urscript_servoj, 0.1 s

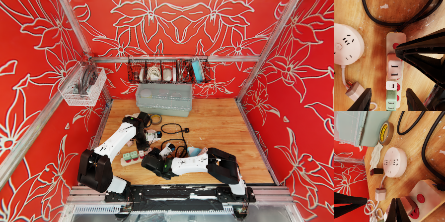R joints 79 118 76 -6 50 110, 227 143 94, 84 25 -49, -34 -48 -81, 0. L joints -21 83 66 -69 5 53, 235 200 126, 2 -10 -99, -96 -28 1, 50. Camera -128 63 883, 64 1 -77, 0 -100 -1
servoj([1.3714, 2.0678, 1.3189, -0.1064, 0.8765, 1.9224]) # right
rq_move(255) # right
servoj([-0.3589, 1.4527, 1.1432, -1.1963, 0.0812, 0.9273]) # left
rq_move(114) # left

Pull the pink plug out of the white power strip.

servoj([-0.3945, 1.4611, 1.1282, -1.1762, 0.0657, 0.8928]) # left
rq_move(113) # left
